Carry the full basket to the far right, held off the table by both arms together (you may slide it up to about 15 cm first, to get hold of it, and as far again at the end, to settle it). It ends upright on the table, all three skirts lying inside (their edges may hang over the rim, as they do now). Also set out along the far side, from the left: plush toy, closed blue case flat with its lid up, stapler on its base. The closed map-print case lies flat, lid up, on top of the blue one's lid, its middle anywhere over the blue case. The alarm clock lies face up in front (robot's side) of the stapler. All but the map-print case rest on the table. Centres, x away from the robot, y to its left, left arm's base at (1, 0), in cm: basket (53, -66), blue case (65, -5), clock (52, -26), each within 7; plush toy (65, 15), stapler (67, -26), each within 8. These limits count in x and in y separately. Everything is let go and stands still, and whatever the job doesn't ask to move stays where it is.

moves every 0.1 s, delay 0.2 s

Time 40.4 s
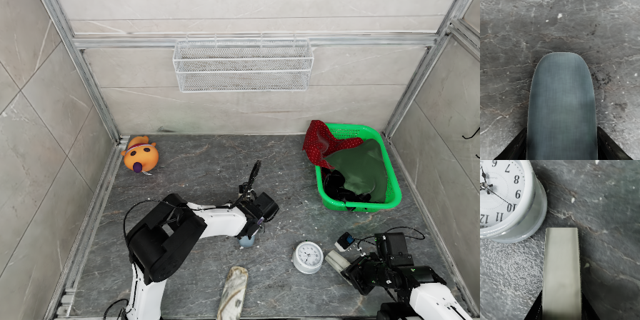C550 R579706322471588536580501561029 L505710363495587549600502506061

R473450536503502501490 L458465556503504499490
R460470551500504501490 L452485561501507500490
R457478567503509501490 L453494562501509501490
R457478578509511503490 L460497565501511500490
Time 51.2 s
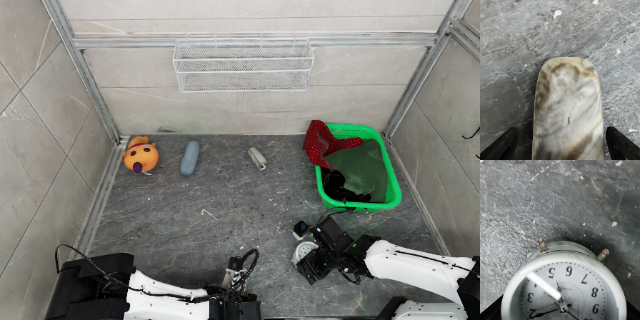C550 R554710330477593530577499564092 L496711307511584553597502477088

R495495507502501502460 L503501499498500499460
R497497504501501501460 L501501499499500500460
R499499502500501501460 L500501500499500500460
R499499502500500501460 L500501500500500501460
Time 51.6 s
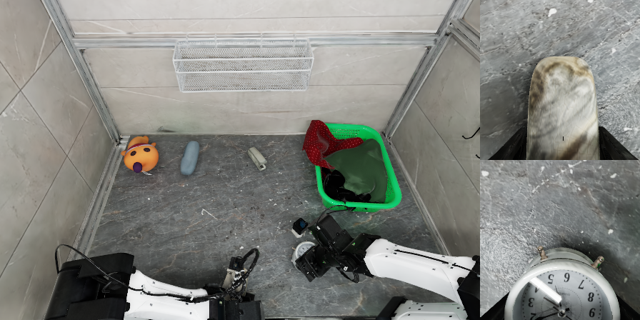C550 R553709331476592531578499563086 L497711306512585551597500476062

R499499502501500501460 L500501500500500501460
R499499502 L500501500500500501460
R499499502
hold
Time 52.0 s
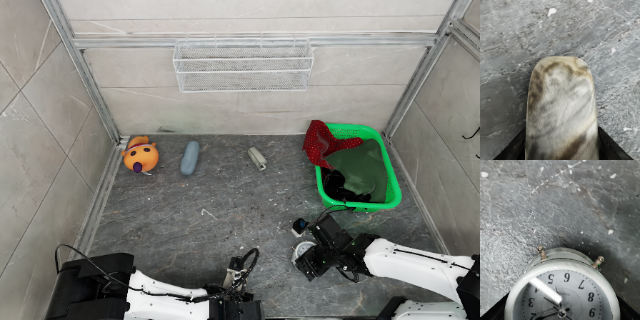C550 R552709331476592531578499563086 L497711306512585551597500476062

hold
hold
hold
hold
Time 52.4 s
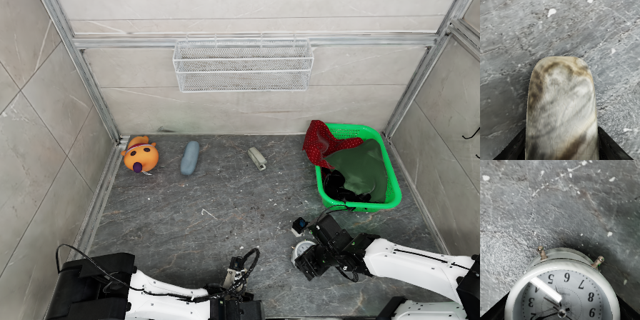C550 R552709332476592532578499563086 L497711306512585551597501476062

R501487499 L500487499
R501473499 L500473500
R492458513 L496457514
R485450527500501500490 L491443530501498497490
R475468545498502498490 L481453555501498498490
